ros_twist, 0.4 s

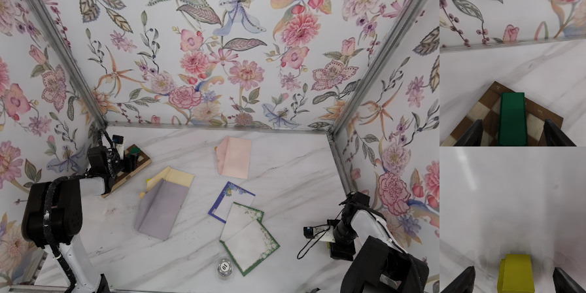R 209 -433 22, -4 -10 -99, 99 -15 -2, 80. L 520 358 75, 88 -14 -46, -15 -99 1, 64. Camera -41 -37 861, 62 2 -78, 5 -100 1

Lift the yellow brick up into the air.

right_twist: {linear: {x: 0.001, y: 0.000, z: 0.001}, angular: {x: 0.00, y: 0.00, z: 0.00}}
right_gripper: {position: 0.080}
left_twist: {linear: {x: 0.000, y: 0.000, z: 0.029}, angular: {x: 0.00, y: 0.00, z: 0.00}}
left_gripper: {position: 0.064}
